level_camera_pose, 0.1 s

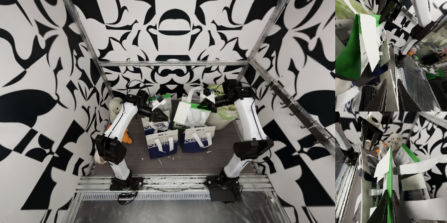R 197 525 468, -82 54 17, 14 -10 99, 9. L -2 558 397, 92 34 -19, 0 -49 -87, 23. Camera 893, 1 78 63, 100 -1 0
R549631367418554517514490599009 L499639349592534481500451413023

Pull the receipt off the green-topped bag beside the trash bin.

R548625364413547515511488599000 L500640350592534480500450414022
